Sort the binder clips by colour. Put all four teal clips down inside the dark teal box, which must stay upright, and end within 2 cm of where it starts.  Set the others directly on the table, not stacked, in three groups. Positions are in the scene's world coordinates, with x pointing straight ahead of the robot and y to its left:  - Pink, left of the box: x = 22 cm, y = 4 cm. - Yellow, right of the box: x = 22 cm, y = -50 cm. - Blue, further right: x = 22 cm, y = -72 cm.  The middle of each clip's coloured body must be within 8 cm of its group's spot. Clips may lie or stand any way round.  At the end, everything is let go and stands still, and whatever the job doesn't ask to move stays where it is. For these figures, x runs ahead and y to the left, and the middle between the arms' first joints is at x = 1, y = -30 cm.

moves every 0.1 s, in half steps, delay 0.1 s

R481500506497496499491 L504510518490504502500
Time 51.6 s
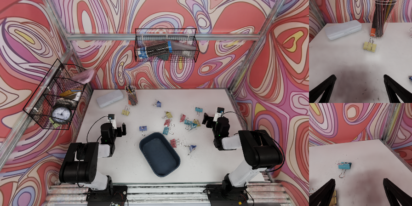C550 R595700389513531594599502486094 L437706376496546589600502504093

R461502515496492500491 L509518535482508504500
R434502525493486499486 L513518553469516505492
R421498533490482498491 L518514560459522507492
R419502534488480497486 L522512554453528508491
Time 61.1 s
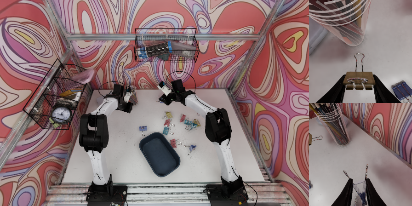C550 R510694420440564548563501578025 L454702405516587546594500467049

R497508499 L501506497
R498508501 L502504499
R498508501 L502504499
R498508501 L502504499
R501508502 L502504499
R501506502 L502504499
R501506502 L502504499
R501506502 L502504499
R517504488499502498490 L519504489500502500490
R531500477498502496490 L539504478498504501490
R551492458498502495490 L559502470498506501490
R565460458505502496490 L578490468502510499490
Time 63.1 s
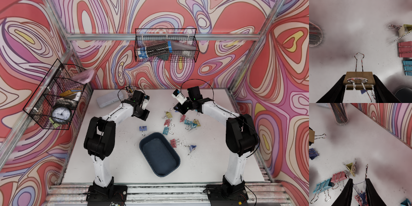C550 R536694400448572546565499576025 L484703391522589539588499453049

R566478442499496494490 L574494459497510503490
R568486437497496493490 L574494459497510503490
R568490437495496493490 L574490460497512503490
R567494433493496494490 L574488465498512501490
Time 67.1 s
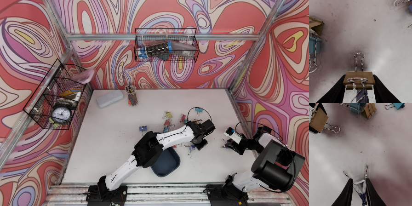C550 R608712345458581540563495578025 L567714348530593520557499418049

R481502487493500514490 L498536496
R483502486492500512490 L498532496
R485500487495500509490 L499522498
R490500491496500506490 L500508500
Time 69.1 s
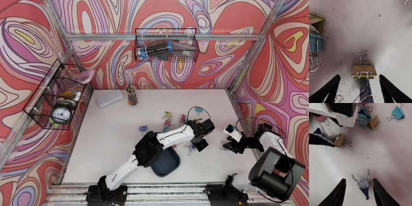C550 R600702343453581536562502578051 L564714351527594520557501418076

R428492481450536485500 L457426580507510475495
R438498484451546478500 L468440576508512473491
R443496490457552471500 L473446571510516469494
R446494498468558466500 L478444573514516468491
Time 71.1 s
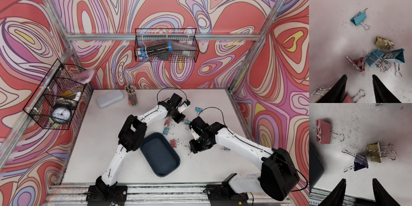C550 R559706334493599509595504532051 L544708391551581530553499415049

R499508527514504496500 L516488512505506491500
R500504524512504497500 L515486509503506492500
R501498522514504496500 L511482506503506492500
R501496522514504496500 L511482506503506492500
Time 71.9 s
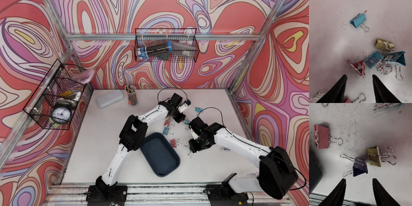C550 R559708336495599513595501531051 L546707393553579530551498414049

R498496510 L502494504
R499496507
R498496505
R497496503
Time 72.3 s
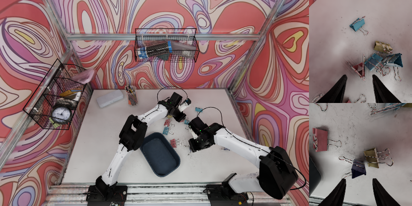C550 R559708337496599514595500530051 L547706393555578530550498413049

R497496503
R497496503
R496496502
hold
hold
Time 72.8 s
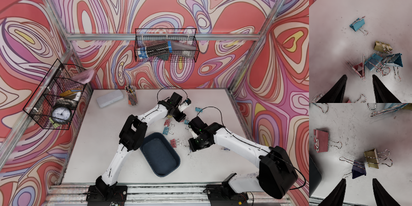C550 R559707338495599515595500530051 L547706393555578530550498413049

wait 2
R499514503 L505512507
R498526505501500502500 L512520512502502499500
R496530506 L513524514
R500532504 L514522511
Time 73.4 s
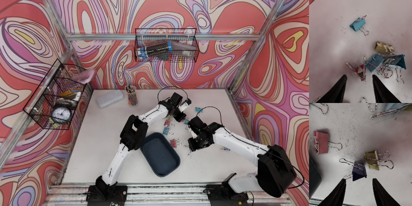C550 R558709339495599516595500530051 L548709394555578529550498413049

R502534499 L514510511
R504532498 L516502512
R504532498 L516500511
R505524498 L513498505
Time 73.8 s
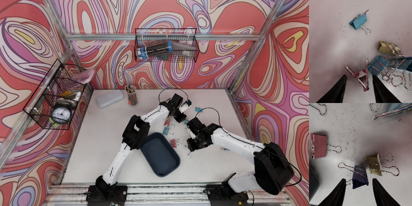C550 R558712340495599516595500530051 L549712396554579529550498413049

R505526496 L512502503
R507526495 L514504502
R506526493 L514502502
R508520492 L511500500
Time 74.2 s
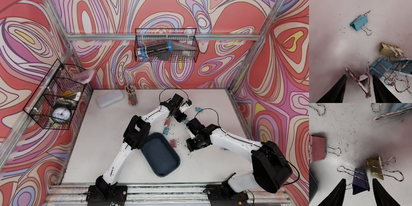C550 R557714340494598517595500530051 L550713397555578530550498413049

R507516490 L510498498
R507514490 L510494498
R509514490 L510494498
R509514490 L509496496
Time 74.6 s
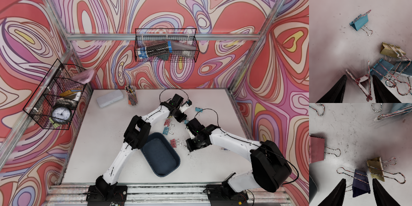C550 R557715341494598517595500530051 L550713397555578530550498413049

R507512490 L507498497
R505506496 L504498498
hold
hold
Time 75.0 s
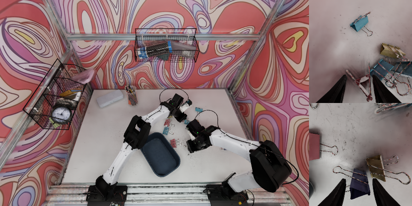C550 R558716339495599516595500530051 L550713397555578530550499413049

hold
hold
hold
R500500500500498500463 L502500499500500500460
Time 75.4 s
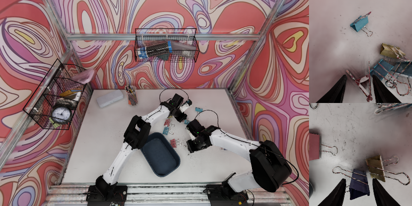C550 R558716339495599516595500531051 L550713397555578530550499413049

R500500500500500500463 L502500499500500500460
R500500500500500500480 L502500499500500500481
R500500500500500500485 L499504498498500501482
R500502500500500500485 L499504498498500501482
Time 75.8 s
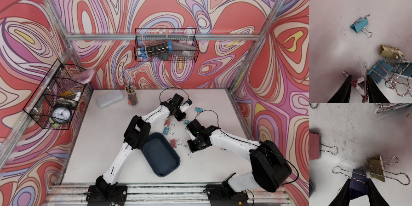C550 R558716339495599516595500531030 L551713398556577531549499413028

R500502500500500500485 L499504498498500501482
R500484500 L499486498
R502468499 L499468498
R509440500 L490440493
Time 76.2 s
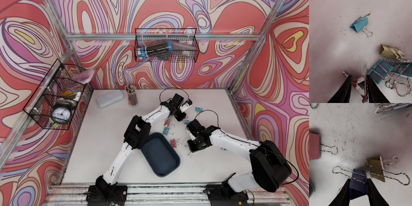C550 R558716339495599515595500531030 L551712398555578530549499413028

R515410504 L482422488
R534394507 L459410477
R553394501 L443382471
R546430490 L457384477505502496490
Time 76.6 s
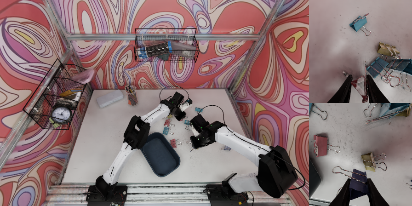C550 R563703342494598518596501529030 L548707394553580527549497413028

R526460484495494498490 L470408491508502494490
R505482487495494498490 L481450497505500496490
R497486493 L484480494
R496484500 L485482496
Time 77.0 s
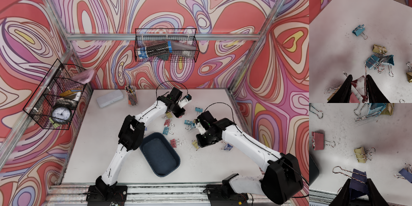C550 R567700339495599515596500529030 L546698394555578530549498413028

R495484502 L488476497
R493484505 L488476499
R495488504 L491476500
R496494502 L496478502
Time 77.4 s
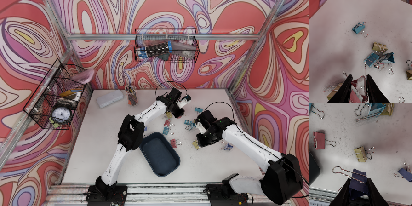C550 R567698340495599515596500530030 L544697393555578529550498413028

L500486500
hold
L500504500
L500504500
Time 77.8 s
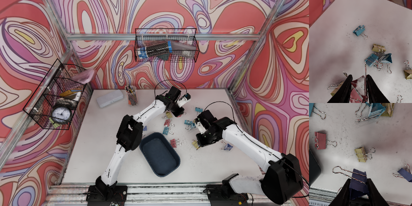C550 R566698340495599515595500530030 L544695393556578530549498413028

L500504500
L500504500
L500504500
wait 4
R518508496 L485494491
R534516492 L468484482
R559524485 L447470473501500502490
R577532477495500498490 L436448474504500498490
R583532474495498498490 L432440475505500496490
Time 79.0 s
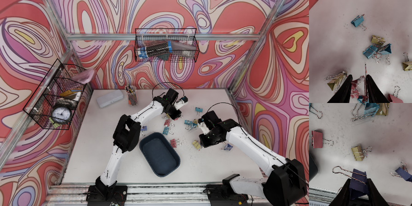C550 R573699338494598517596501528030 L536695388552581527550496413027

R581526475495494498490 L432450471
R580522473495492498490 L432464469502502499490
R579518471494490501490 L433476466
R579518465494490501490 L432480465500502500490
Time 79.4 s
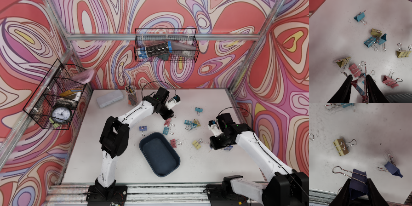C550 R587700337495598518597500526030 L524689383552581527550496414027

R577518461492488501490 L429482459498502501490
R574518460492486501490 L430480461498502501490
R573518461493486503490 L429482459496504500490
R571522462493486503490 L426488456494504501490
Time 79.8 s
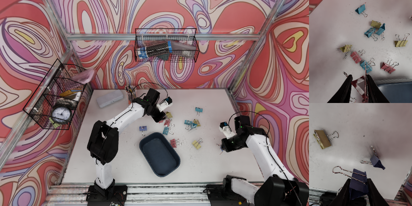C550 R602700333496598518597499525030 L511686376552581527551496414027

R566526462493486505490 L425492454494504501490
R551548467493486505490 L425496450494504501490
R538568472494486507490 L427496449494504501490
R516578482494486507490 L427496449491506500490
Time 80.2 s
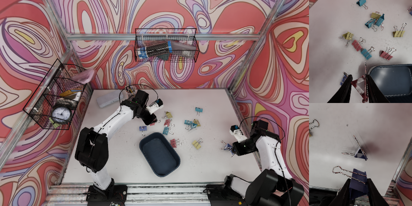C550 R614704329496599516597499526030 L498685370551582525552494415027

R506574493498490505490 L428498451491506500490
R500558500502492504490 L427502449490506498490
R498548501 L427506445490506498490
R497532499 L429506444490506498490
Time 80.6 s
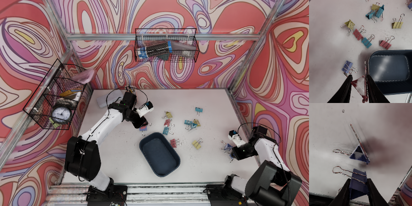C550 R615713328495599516595500531030 L484684364552582524552492415027

R496524495 L431506443491508495490
R494520492498502505490 L433510442491508495490
R492520488496502506490 L433512442490508493490
R490520487494502507490 L435516441490508493490
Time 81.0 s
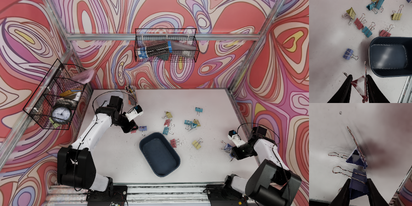C550 R615713329496598518595498532030 L471685357552582523553490416027

R490518487495502509490 L436518441490510493490
R491516489494502507490 L438522440490510493490
R494510492496502506490 L441526441492510492490
R497504497 L444534444491510491490
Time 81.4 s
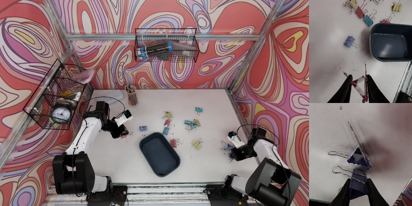C550 R614716328494599516595501531030 L458688351553582522554488416027

L449540444493512490490
L458552449493512490490
L466562454493512490490
L485548467493510490490
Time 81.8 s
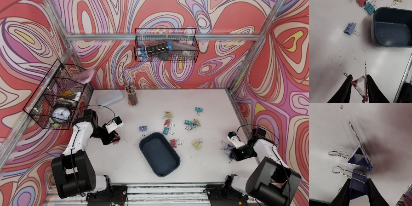C550 R614716328493598516595502531030 L449694345554581522553487416027

L496550480495510489490
L501548488498508490490
L500552491496504491490
L503538492496502491490
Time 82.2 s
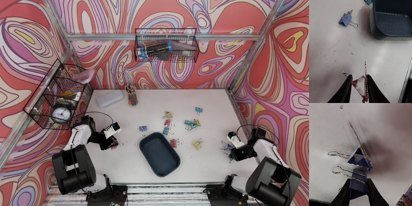C550 R614716328493598516595502531030 L446702342556581519550485415027

L505530496497502493490
L505528498497502493490
L508530494494502492490
L508530494493500490490
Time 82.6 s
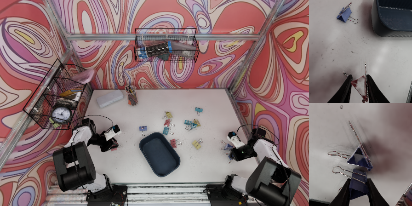C550 R614716328493598516595502531030 L445707342556581519549487414027

L508526494493500490490
L508524492493500490490
L509522491492500492490
L511522491492500492490
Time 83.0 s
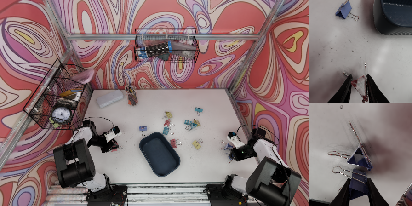C550 R614716328493598516595502531030 L445710342556580520549487414027

L511518491491500491490
L511514491491500491490
L511510491491500491490
L512506488491500491490
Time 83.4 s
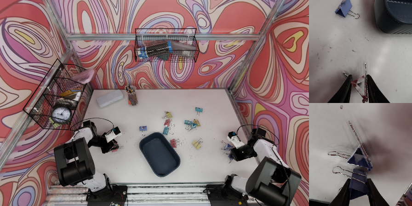C550 R614716328493598516595502531030 L445712343556580520549488414027

L514506487490500491490
L513506485490500491490
L511506486490500491490
L510502487492500492490
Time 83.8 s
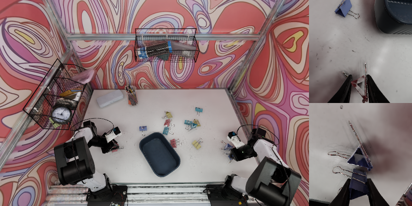C550 R614716328493598516595502531030 L445713342558580519549485414027

L507500490494500496490
L504500494
L503500497
hold
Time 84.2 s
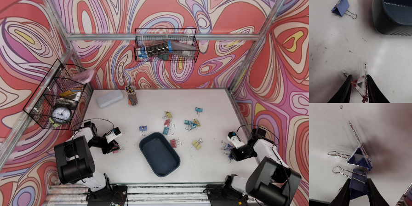C550 R614716328493598516595502531030 L446713341559579517548482414027

hold
hold
hold
R500498500502500499528 L498500501500500500528
R500498500502500499528 L498500501500500500528
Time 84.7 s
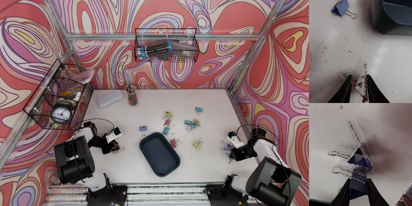C550 R614716328493598516595502531034 L446713341559579517548482414031

R500498500502500499519 L498498501500500500520
hold
R500480500 L499480503
R502460499 L499460503
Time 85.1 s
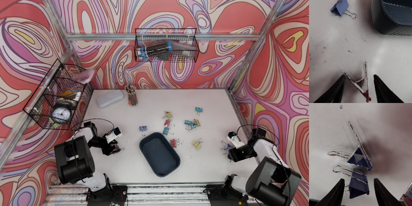C550 R614716328493598516595502530057 L446712341559579516548481414054

R493444514 L504430505
R484438527 L510404507502500504500
R471458539495504502500 L531402506496502506500
R465478544492510501500 L550412500491504509500
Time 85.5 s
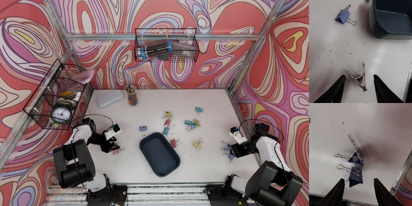C550 R615706333495598520595498531057 L447703342559579517548482414054

R471498533490512502500 L547442492486502508500
R476502539491518500500 L547458492483498512506
R478500554494520496500 L548464500483496516506
R474498569496522495506 L558468507486498522507
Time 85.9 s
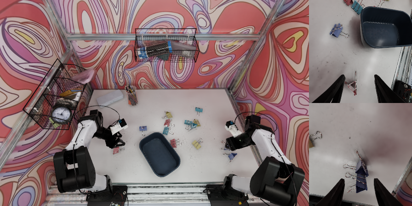C550 R608704341494598517596501528057 L459693342558581507543476413059

R472500576498524495506 L564470511488498523505
R476502579501528493506 L561478514489496525507
R477502580504530494500 L560484517490494526505
R477502580506530493505 L562492521489494529508
